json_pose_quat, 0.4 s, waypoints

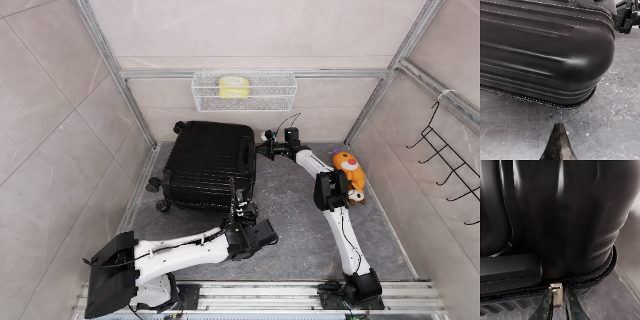R 604 -23 104, 22 94 -25, 98 -22 2, 13. L 239 74 167, 82 11 -57, 15 -99 1, 0. Camera -48 63 802, 64 0 -77, 0 -100 0
{"right": {"position": [0.604, -0.023, 0.104], "rotation": [0.377, -0.615, -0.499, -0.481], "gripper": 0.013}, "left": {"position": [0.239, 0.074, 0.167], "rotation": [0.029, -0.882, -0.067, -0.465], "gripper": 0.000}}

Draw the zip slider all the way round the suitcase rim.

{"right": {"position": [0.609, -0.022, 0.088], "rotation": [0.385, -0.625, -0.485, -0.475]}, "left": {"position": [0.249, 0.038, 0.174], "rotation": [0.074, -0.870, -0.097, -0.478]}}
